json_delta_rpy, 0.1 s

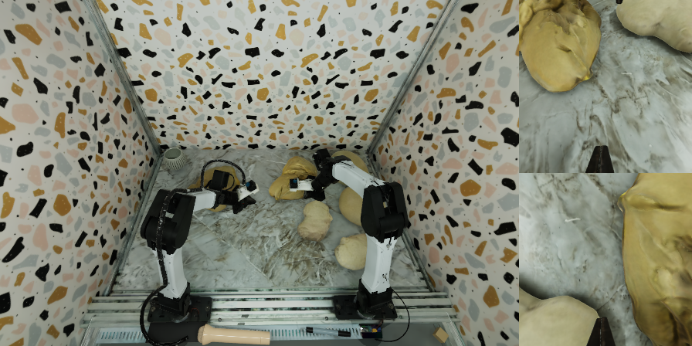R 404 -158 75, 6 33 -94, 100 -3 6, 0. L 383 68 72, 20 -81 -55, -97 -23 -2, 0. Camera -127 62 878, 64 -2 -77, -1 -100 2

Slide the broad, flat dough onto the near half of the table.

{"right": {"position": {"x": 3.3, "y": 19.0, "z": -6.6}, "rotation": {"roll": 1.7, "pitch": -0.4, "yaw": -2.4}}, "left": {"position": {"x": 13.8, "y": 24.3, "z": 2.2}, "rotation": {"roll": -0.2, "pitch": -0.1, "yaw": 2.4}}}
